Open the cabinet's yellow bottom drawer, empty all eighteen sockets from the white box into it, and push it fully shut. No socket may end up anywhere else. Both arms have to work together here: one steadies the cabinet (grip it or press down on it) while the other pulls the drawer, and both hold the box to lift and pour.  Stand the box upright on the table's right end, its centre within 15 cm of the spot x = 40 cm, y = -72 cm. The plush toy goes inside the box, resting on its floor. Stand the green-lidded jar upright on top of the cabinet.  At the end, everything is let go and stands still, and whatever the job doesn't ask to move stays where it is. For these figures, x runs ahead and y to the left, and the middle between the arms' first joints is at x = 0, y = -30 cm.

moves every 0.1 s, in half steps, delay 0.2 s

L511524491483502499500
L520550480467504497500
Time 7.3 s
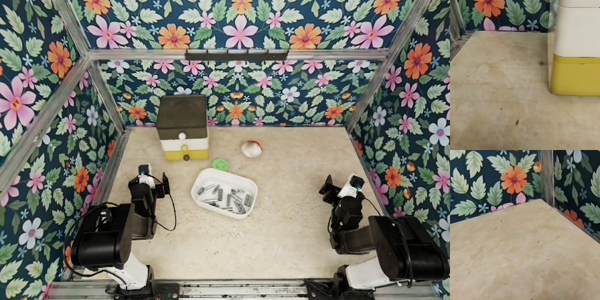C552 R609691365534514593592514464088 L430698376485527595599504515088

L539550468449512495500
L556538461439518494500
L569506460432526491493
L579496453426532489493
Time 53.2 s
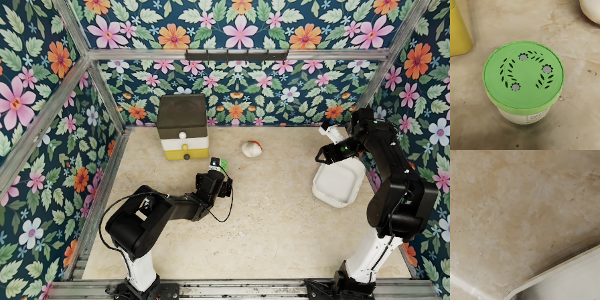C552 R590681387464587533583513554071 L493707380516554583598501481087

R384546578541416509509 L502510511
R381540585545416511507 L503510508
R379536586546418513500 L500506504
R374544589545422514500 L501504502
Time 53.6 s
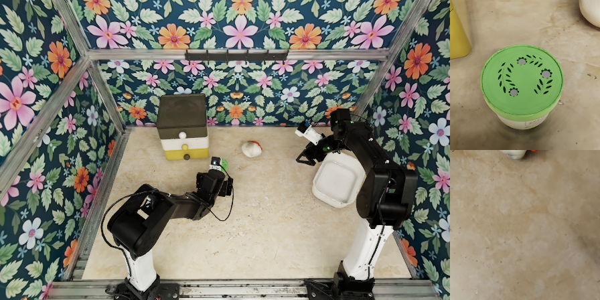C552 R573689396450581530555503584085 L494708381515554583598501481087

R372552590541426516500
R382558583530446514500
R396562572519464511500
R424552545508480509500
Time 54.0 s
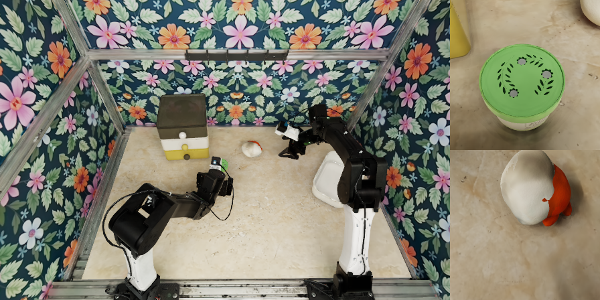C552 R555695411437574526523486596087 L494708381516554582598500481087

R443542530503488508500
R465530513500492507500
R479524509498494508500
R483524504497496507500
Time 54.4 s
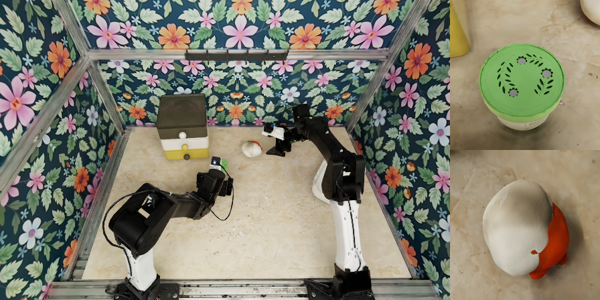C552 R547700417435572525516482597087 L494708381516554582598500481087

R483524504497496507500
R485524503497496507500
R485526503497496507500
R485522503497496507500
R488516500498496504500
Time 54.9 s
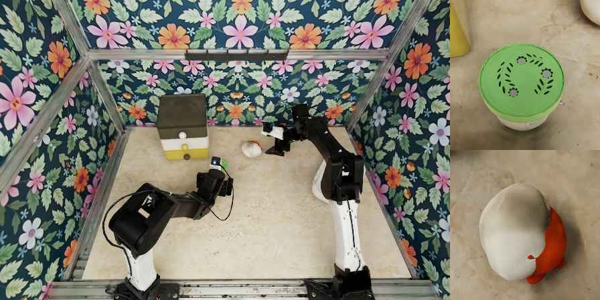C552 R546701417434571524516482597087 L494708381516554582598500481087

R491502501
R496494500
R500492500
hold
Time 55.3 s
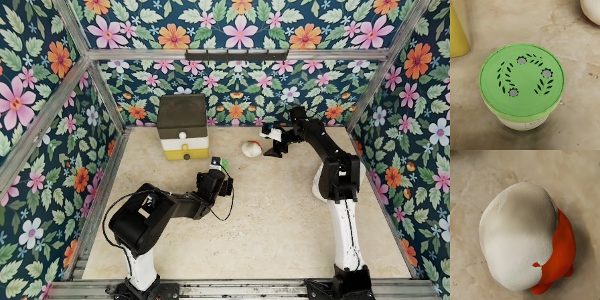C552 R545703418432570523515483597087 L494708381516554582598500481087

hold
hold
hold
hold
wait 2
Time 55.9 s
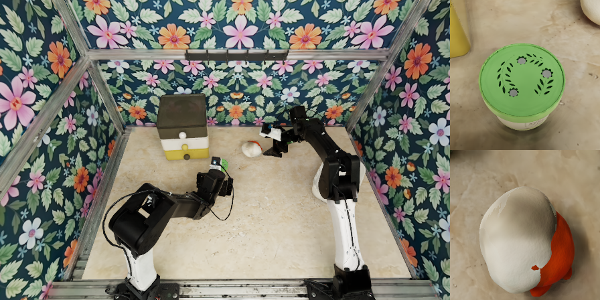C552 R544703417432570522514483598087 L494708381516554582598500481087

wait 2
R493502507502500503500 L501502509
R486506511504498507500 L504504517
R470520520507496510500 L508512538
R454536528506494513500 L513514553502498499500
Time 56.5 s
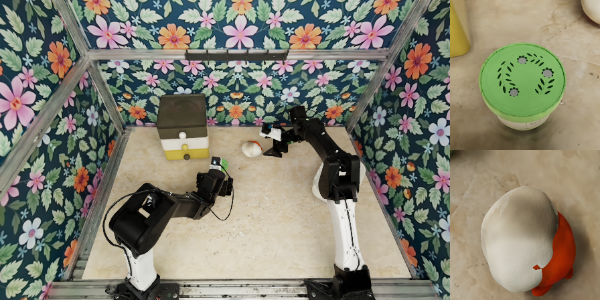C552 R544703417432570522514483598087 L494709382515555582598501481087

R443552525502496511500 L514520558
R439560520499498506500 L513524556
R440554515 L511524550
R444546517 L511524550
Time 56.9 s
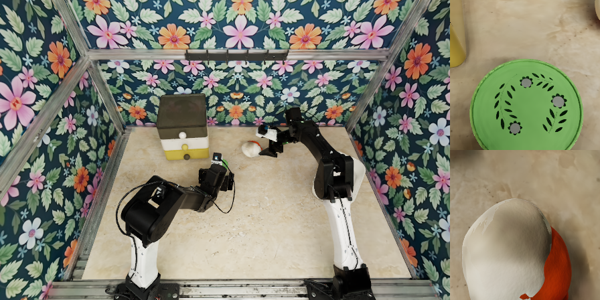C552 R538709421429567521512482598087 L495713390514555582599500483087

R460534516 L511516538
R473530513500502500500 L510510527
R487522513 L509502513
R495518510 L507496507
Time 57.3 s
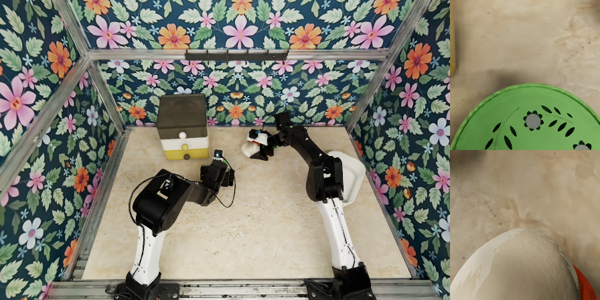C552 R530714421427566520510482598087 L496718397514555582599500484087

R499518503 L506494506
R500518500496504498500 L505494504
R500518500496504498500 L505496504
R500518500496504498500 L503496505
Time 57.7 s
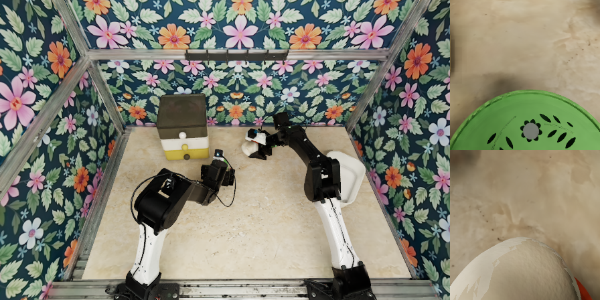C552 R529714423427565521510480597087 L496718397514555582599500483087

R500518500496504498460 L502496503501500502460
R500518500496502498460 L501498502498500501460
R502516499499502498471 L500502500498500501473
R501514497499502498471 L500502500498500501476
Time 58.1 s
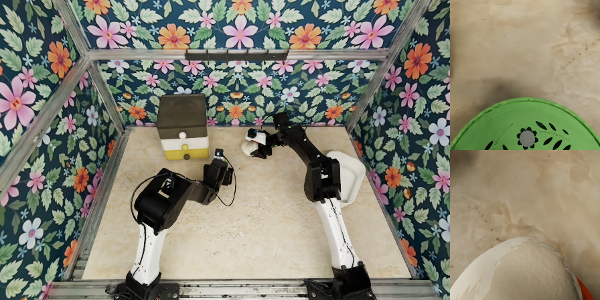C552 R529714423427565521512481598075 L496717398515554583598500483066

R501510497499502498471 L499502498498500501476
R504510495 L499502498498500501476
R504510495
R505510492497500495490
